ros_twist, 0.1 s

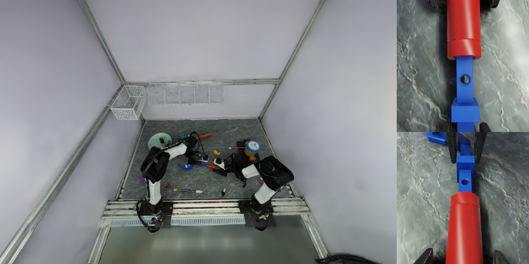R 247 -77 16, 26 83 -49, 96 -29 1, 47. L 282 37 26, -13 -48 -87, -96 29 -1, 21. Camera -108 38 889, 62 0 -78, -2 -100 -1

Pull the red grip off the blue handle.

right_twist: {linear: {x: 0.006, y: 0.002, z: 0.003}, angular: {x: 0.00, y: 0.00, z: 0.00}}
right_gripper: {position: 0.049}
left_twist: {linear: {x: 0.000, y: 0.000, z: 0.000}, angular: {x: 0.00, y: 0.00, z: 0.00}}
left_gripper: {position: 0.020}
